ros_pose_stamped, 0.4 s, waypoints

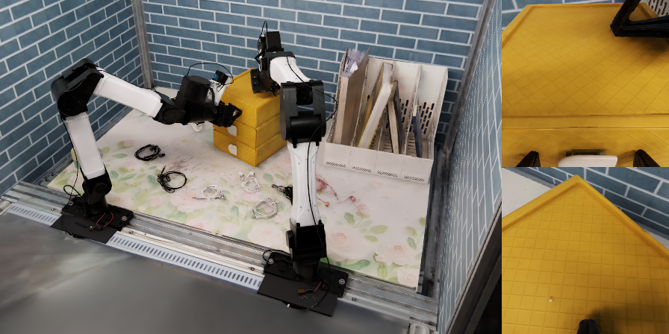R 476 -20 236, 65 39 -66, 52 -86 0, 0. L 377 55 193, 89 -30 -35, -33 -95 -1, 64. Camera -777 -466 919, 75 29 -60, 36 -93 0
right_pose: {position: {x: 0.4762, y: -0.0201, z: 0.2364}, orientation: {x: -0.878, y: -0.244, z: -0.398, w: 0.110}}
right_gripper: {position: 0.0000}
left_pose: {position: {x: 0.3769, y: 0.0552, z: 0.1933}, orientation: {x: 0.809, y: -0.137, z: 0.564, w: 0.091}}
left_gripper: {position: 0.0640}

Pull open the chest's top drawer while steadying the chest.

right_pose: {position: {x: 0.4686, y: -0.0251, z: 0.2180}, orientation: {x: -0.893, y: -0.247, z: -0.363, w: 0.102}}
left_pose: {position: {x: 0.3745, y: 0.0561, z: 0.1923}, orientation: {x: 0.810, y: -0.133, z: 0.564, w: 0.090}}
left_gripper: {position: 0.0000}
